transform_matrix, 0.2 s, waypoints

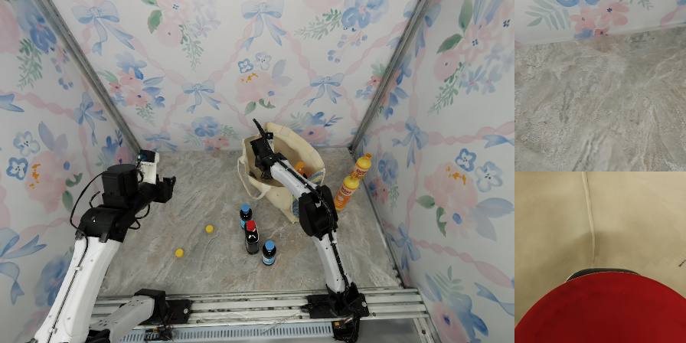R 576 -100 142, 74 -13 -66, -16 -99 2, 35. L 328 254 344, 84 -15 -52, -18 -98 -1, 56. Camera -90 -32 918, 61 -1 -80, -3 -100 -1
right matrix: 0.658 -0.156 0.737 0.576 -0.085 -0.988 -0.133 -0.100 0.749 0.025 -0.663 0.142; gripper: 0.035
left matrix: 0.513 -0.183 0.839 0.328 -0.101 -0.983 -0.153 0.254 0.853 -0.006 -0.523 0.344; gripper: 0.056

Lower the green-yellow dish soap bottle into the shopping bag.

right matrix: 0.666 -0.140 0.732 0.573 -0.090 -0.990 -0.108 -0.097 0.740 0.006 -0.672 0.140; gripper: 0.000
left matrix: 0.512 -0.183 0.839 0.328 -0.101 -0.983 -0.153 0.254 0.853 -0.006 -0.522 0.344
